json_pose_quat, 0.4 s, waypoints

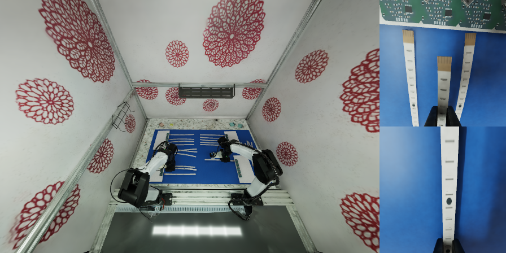R 275 -188 22, 0 1 -100, 100 -5 0, 8. L 199 219 44, -1 -7 -100, 100 7 -1, 9. Camera -94 83 881, 65 0 -76, 0 -100 0
{"right": {"position": [0.275, -0.188, 0.022], "rotation": [0.004, -0.724, -0.690, -0.005], "gripper": 0.008}, "left": {"position": [0.199, 0.219, 0.044], "rotation": [0.023, 0.681, 0.731, -0.029], "gripper": 0.009}}

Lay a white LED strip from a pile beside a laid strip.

{"right": {"position": [0.275, -0.188, 0.024], "rotation": [0.003, -0.726, -0.687, -0.005], "gripper": 0.005}, "left": {"position": [0.196, 0.226, 0.025], "rotation": [0.037, 0.689, 0.722, -0.036], "gripper": 0.004}}
